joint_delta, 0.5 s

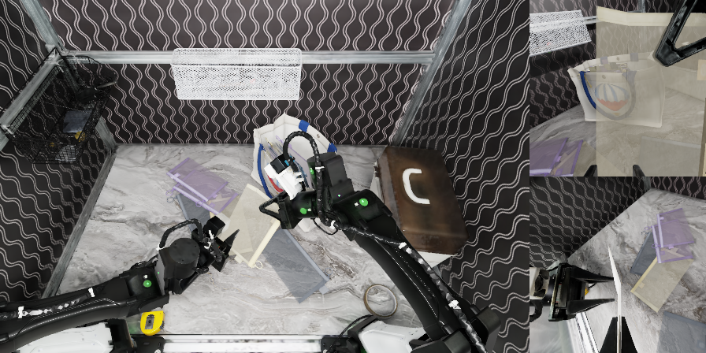R joints 28 71 74 -42 -36 2, 251 -58 301, 26 81 -52, 76 -50 -41, 2. L joints -61 61 33 11 -26 3, 238 31 219, 80 -53 -27, -59 -79 -18, 33. Camera -129 -55 885, 63 0 -78, 0 -100 0

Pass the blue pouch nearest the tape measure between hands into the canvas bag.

R497547713372580468498 L396514573303371296506
